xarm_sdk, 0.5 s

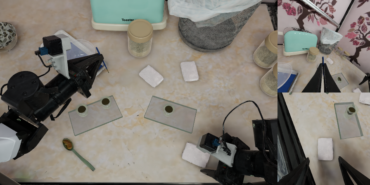R 113 -209 53, 22 53 -82, 92 -39 0, 76. L 319 95 211, 76 -65 -2, -60 -71 38, 2. Camera -2 1 695, 43 -2 -90, 2 -100 3
right.set_servo_cartesian([112.9, -208.7, 52.7, -179.7, -35.0, 66.9])
right.set_gripper_position(671)
left.set_servo_cartesian([318.9, 95.3, 210.9, 92.3, -67.9, 47.2])
left.set_gripper_position(21)

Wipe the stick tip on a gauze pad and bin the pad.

right.set_servo_cartesian([120.9, -203.7, 17.2, -180.1, -34.7, 66.3])
right.set_gripper_position(676)
left.set_servo_cartesian([318.9, 95.3, 210.8, 92.4, -67.9, 47.1])
left.set_gripper_position(0)
